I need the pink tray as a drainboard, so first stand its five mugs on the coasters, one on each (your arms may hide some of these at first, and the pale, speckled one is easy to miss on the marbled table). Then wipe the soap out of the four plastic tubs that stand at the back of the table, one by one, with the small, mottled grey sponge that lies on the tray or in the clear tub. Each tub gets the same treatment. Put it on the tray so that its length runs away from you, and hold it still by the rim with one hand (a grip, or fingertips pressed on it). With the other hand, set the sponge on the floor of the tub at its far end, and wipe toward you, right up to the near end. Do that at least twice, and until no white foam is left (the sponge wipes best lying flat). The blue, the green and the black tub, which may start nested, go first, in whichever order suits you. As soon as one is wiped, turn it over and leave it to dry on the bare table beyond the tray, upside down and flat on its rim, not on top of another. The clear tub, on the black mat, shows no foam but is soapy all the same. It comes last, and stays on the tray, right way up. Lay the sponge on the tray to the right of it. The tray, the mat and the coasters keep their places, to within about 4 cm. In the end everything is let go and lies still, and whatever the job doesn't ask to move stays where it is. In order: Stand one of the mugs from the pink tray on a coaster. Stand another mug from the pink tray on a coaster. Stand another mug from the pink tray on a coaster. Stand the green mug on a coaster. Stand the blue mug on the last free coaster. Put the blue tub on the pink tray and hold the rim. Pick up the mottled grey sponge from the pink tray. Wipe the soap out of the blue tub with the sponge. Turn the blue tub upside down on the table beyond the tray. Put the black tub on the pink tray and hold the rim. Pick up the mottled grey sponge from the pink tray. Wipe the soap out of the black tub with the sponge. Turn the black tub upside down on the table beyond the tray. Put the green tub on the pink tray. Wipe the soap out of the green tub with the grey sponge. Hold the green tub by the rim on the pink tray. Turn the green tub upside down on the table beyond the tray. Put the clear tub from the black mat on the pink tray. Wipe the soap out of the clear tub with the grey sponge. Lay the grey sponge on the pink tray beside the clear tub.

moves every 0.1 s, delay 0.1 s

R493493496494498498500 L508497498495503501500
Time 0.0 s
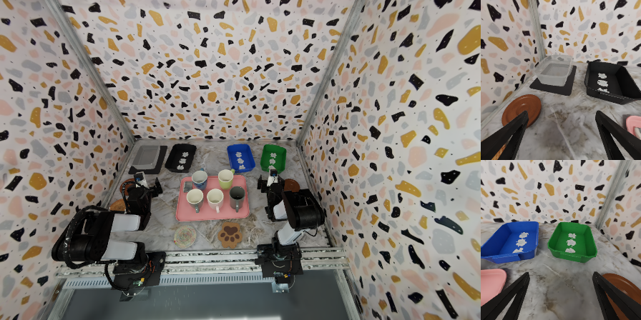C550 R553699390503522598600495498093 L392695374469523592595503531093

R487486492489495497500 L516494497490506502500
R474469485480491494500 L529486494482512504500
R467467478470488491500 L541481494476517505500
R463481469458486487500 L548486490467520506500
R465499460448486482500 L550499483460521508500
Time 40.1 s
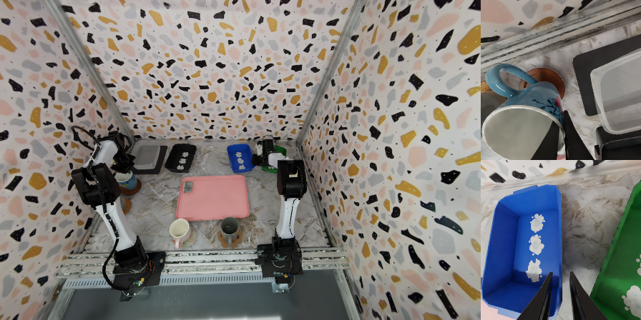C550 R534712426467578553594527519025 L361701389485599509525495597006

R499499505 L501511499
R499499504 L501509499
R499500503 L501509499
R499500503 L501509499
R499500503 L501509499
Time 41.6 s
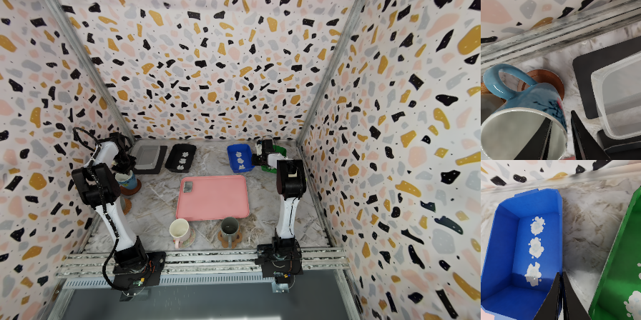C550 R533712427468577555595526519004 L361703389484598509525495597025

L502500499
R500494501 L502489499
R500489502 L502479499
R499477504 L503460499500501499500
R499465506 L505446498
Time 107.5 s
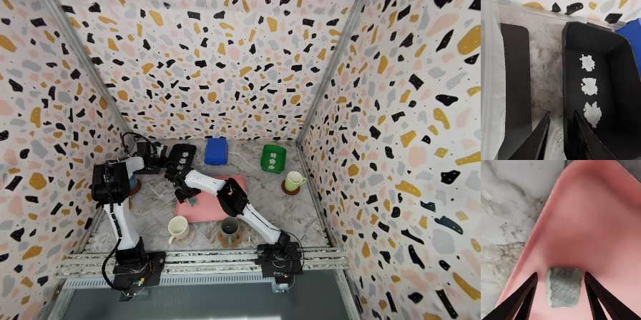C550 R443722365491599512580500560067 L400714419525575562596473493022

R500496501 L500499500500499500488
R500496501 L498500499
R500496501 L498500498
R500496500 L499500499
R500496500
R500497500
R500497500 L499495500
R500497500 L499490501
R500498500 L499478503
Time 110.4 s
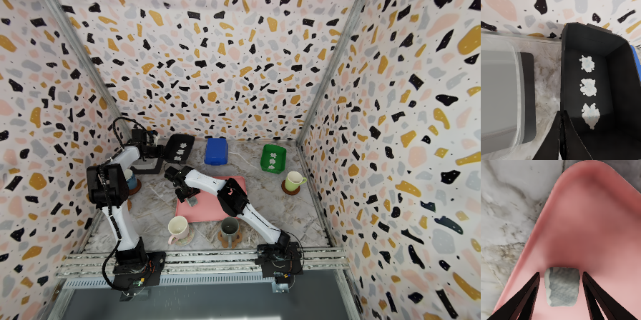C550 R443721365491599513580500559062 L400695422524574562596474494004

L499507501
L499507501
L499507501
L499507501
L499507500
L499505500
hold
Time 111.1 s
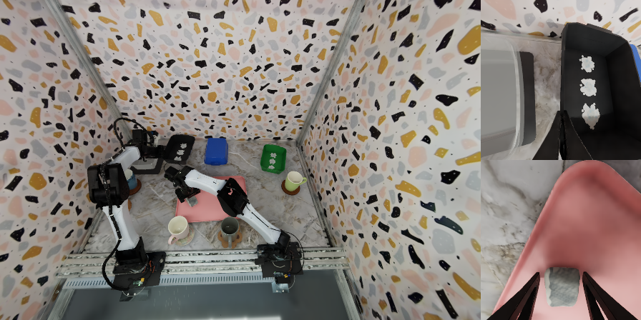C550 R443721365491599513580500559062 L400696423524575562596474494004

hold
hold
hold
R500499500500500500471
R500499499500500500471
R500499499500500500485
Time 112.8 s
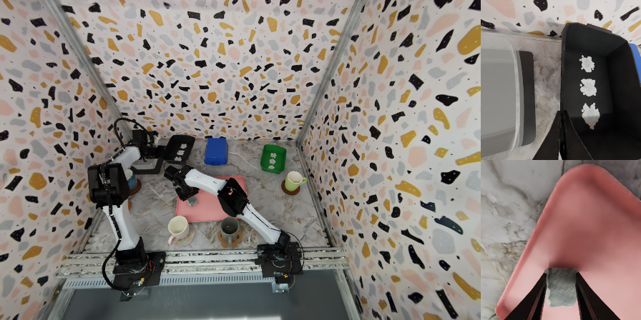C550 R443718365491599513580500559041 L400697423524575562596474494004

R545460503499510499504 L508495492
R562463506500514500500 L516490484500499500497
R572470508501517501490 L531483467500498500497
R566474514503519504490 L544473452500496500497
R562480515504519505504 L550464445503495501497
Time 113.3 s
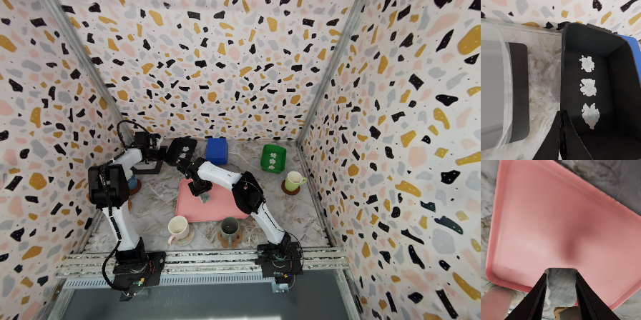C550 R465706365497599510587498549041 L406698417525577559596473494004

R561484514504518504500 L549460447505493501497
R563486513504518503490 L544471447504491501497
R564485513504518503490 L540485447502489501497
R565485513504518502504 L539497446501488501497
R566485512504518501500 L538503446501488501497
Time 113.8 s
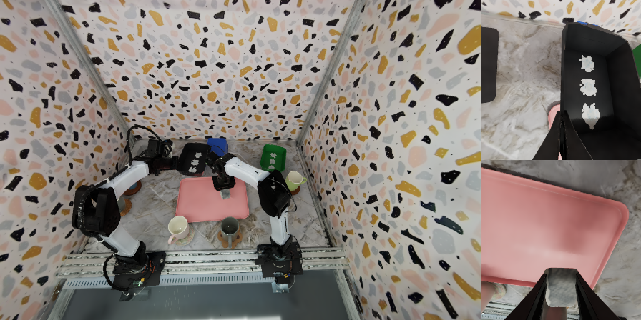C550 R494700368497599512596500526040 L430687394526575560596473492004

R554488510503514501490 L538503447502487501497
R542492507502511500490 L536502449503486501497
R522497504501505500504 L535502451504485501497
R510501501 L534503451504484501497
R504503499 L527507455504484501497
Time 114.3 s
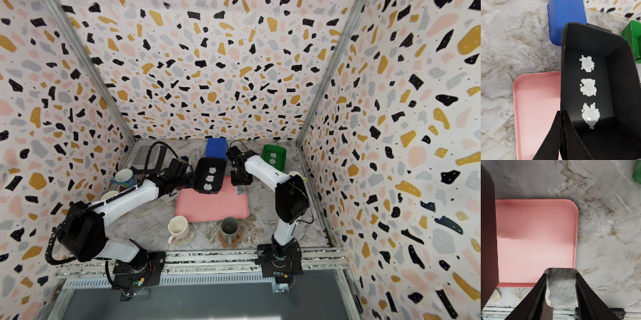C550 R512696372497599515600501509040 L454690371525577559596474493004

R503502499500500499490 L521511458504483502497
R502502499 L504522471503483503497
R501501500501500500504 L494529484504484503497
L489531494503488502497
L487528502505489503497
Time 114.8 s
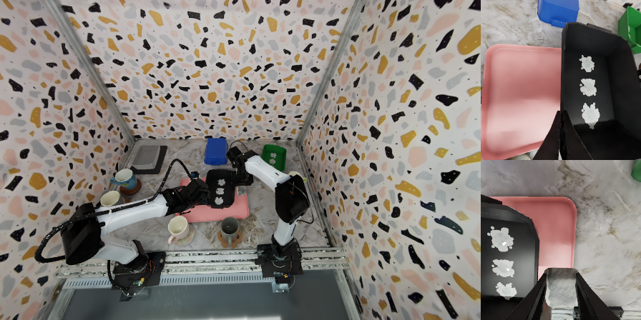C550 R513696371499599515600500509040 L467696355521577560596473500004

R499499501501500500490 L486516507506491503497
R499500500500500500504 L487506508507492502497
R500500500 L488501508507493502497
L487501507506493503497
L485503505505493504497
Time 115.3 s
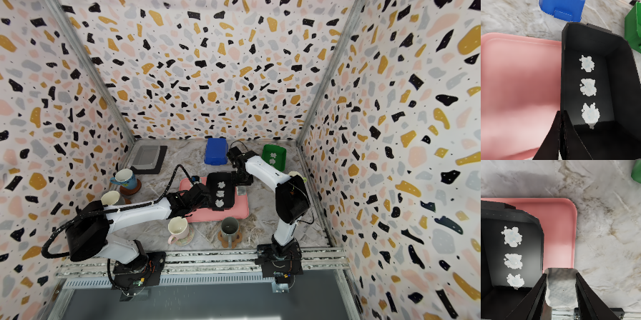C550 R513696371498599516600500509040 L467701355521577561596472502004

L484504504504493505497
R500500500500500500490 L485503504504494505497
R500500500500500500504 L489500504504495504497
L493498504503496502497
L496498503502498501497
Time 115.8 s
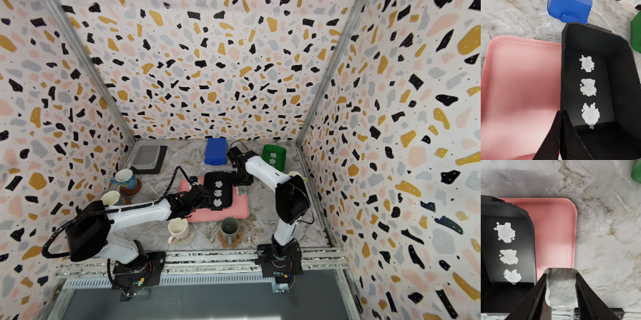C550 R513696371498599516600500509040 L464702356516575564597475506004

L498499501
hold
hold
hold
hold
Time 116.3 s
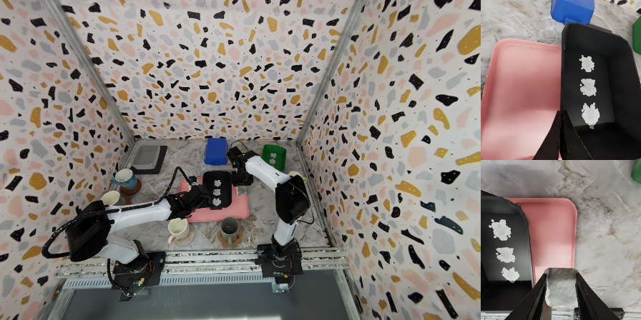C550 R513696371498599516600500509040 L463702356514575565597476507004

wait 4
L501504500
L501509499
R497500500 L501517499
R494500500 L501522500
R473501499 L502522501
R453501499 L503520502
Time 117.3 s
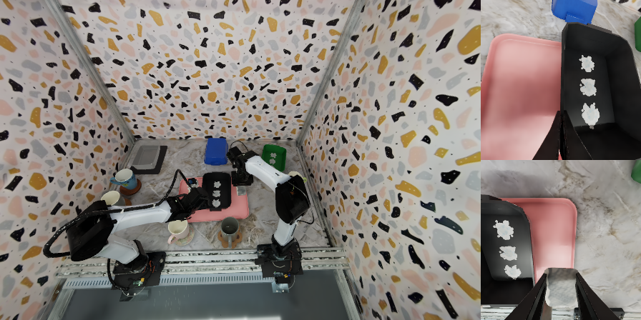C550 R512696371498599516600501509040 L463706356514574565597475507004

R433503499 L503515502
R427508497498504498500 L504512502
R443510497498506497500 L503510502
R458509497498507496490 L502510501
R483508497498507496504 L501509500
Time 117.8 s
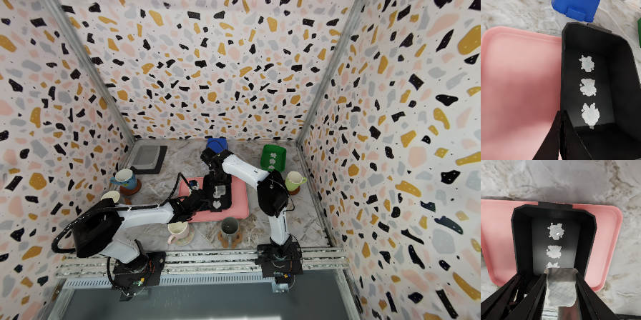C550 R484696370494598517599503514040 L463710356515574566596474507004

R497506501498506496500 L501508500
R505507501498505495500 L501508500
R504507501498504496500 L500508499
R503507502499503496490 L500508499
R503508502499503496490 L500507499
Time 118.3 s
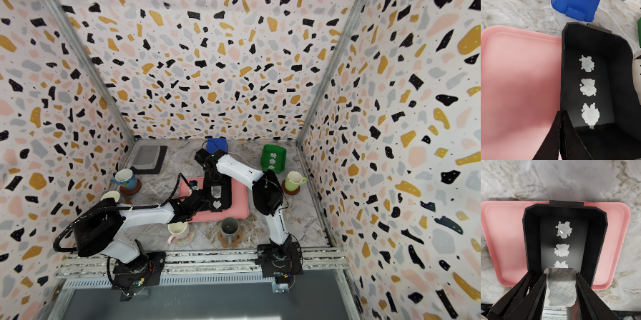C550 R481695370496599517599502510040 L463711356515574566596474507004

R503507502499502497504 L500504499
R502504501
hold
R500499501500500500490
hold
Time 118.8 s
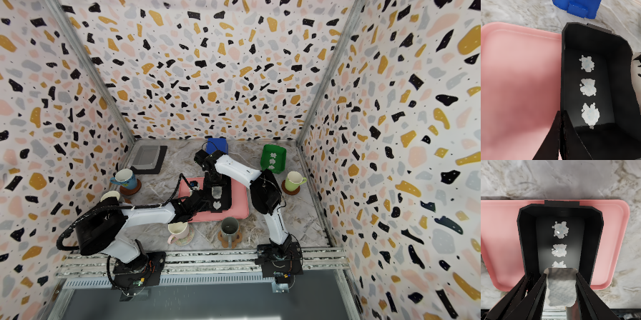C550 R482697370499599516600499508040 L463712356514574565597475507004

R500500501500500500504
L500502500
L501503500
R501501500500500500490 L500505500
L500506499
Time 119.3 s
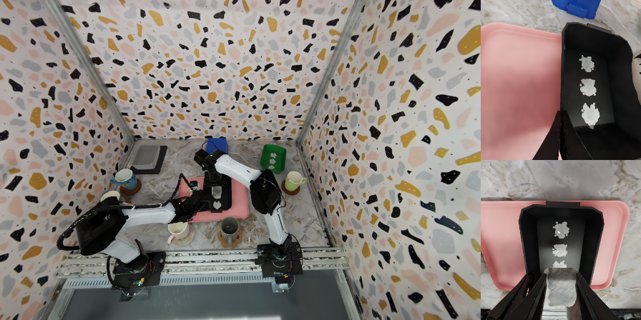C550 R481697370499599516600500508040 L464712356515574565597475507004

R501501500500500500504 L499506498
L498505498
L498505498
R500501499500500500490 L498505497
L498505497
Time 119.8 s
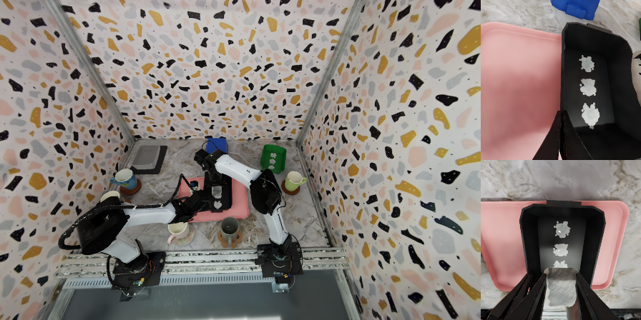C550 R482697370499599516600500508040 L464712357515573566596474507004

R500501499500500500504 L497504497
L497504497
L497504497
R499500500500500500490 L497504497
L498504497
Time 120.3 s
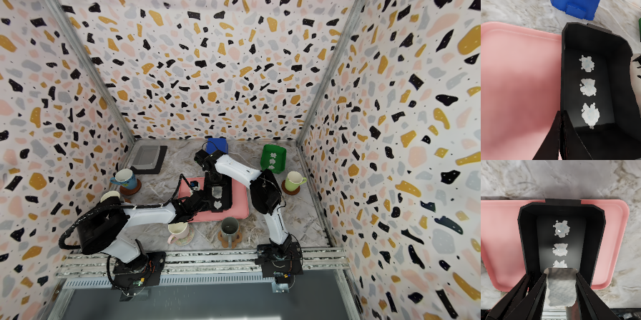C550 R482697370500599515600499508040 L464712357515573566596474507004

R499499500500500501504 L498504498
L498504498
L498503498
R499499500500500500490 L498503498
L498503498
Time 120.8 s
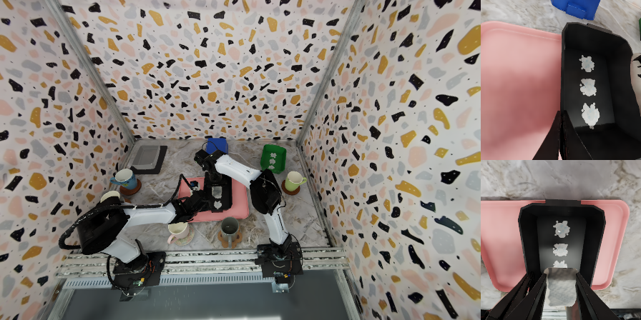C550 R482697370499599516600499508040 L464712357515573566596473507004

R500499500500500500504 L498503498
L498503498
L498503498
R500499500500500500490 L498503498
L498503498
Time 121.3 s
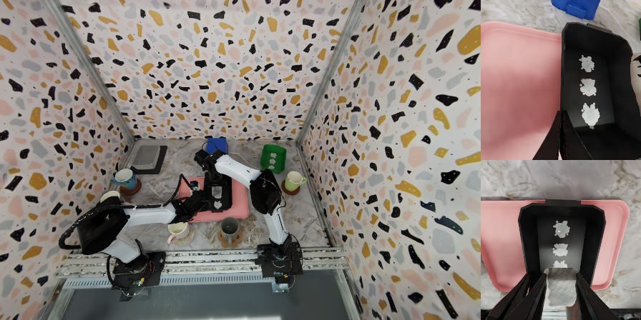C550 R482697370499599516600499508040 L464712357515573566596473507004

R500499500500500500504 L498503498
L498503498
L498503498
R500499500500500500490 L498503498
L498503498
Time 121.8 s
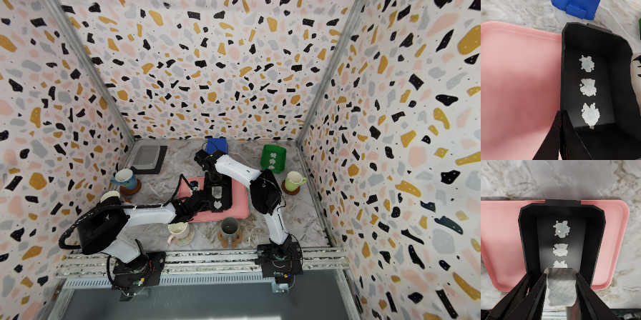C550 R482697370499599516600499508040 L464712357515573566596473507004

R499509509500501500504 L498503498
R499519518 L498502498
R499536534500503500500 L498503498
R498551547500504501490 L498503498
R496551545 L498502498
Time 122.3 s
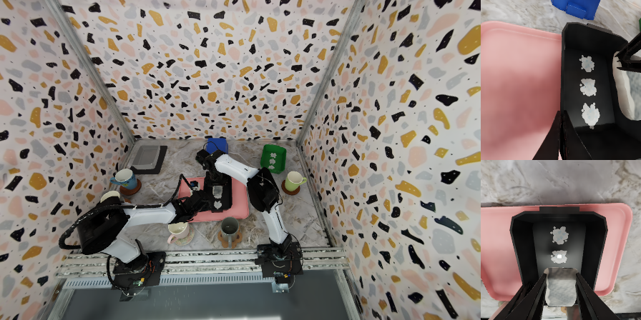C550 R483704375501599514600498504040 L464712357515573566596473507004

R494545537502500502504 L498502498
R491529523503498503500 L498502498
R489519515504497504500 L498502498
R491512510503497504490 L498502498
R494512506502497502490 L498502499
